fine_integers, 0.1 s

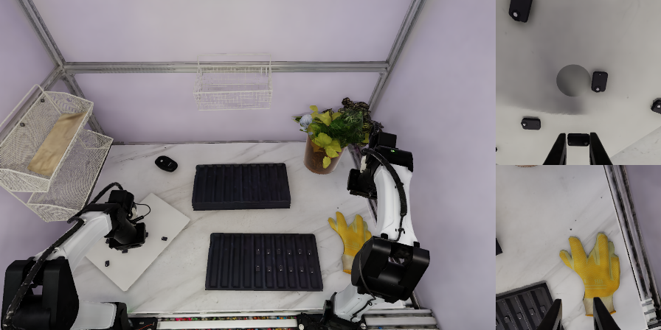R 331 -410 212, 28 -9 -96, -30 -95 0, 27. L 244 305 51, 9 0 -100, 16 -99 1, 17. Camera -121 -55 905, 63 -2 -77, -2 -100 0
33124,-41012,21247,30256,-4705,4485,2690,24427,30484,5067,31248,2468,1463,1686

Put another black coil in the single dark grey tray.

33122,-40998,21257,30251,-4704,4479,2669,23758,25812,7451,31145,-856,2068,172
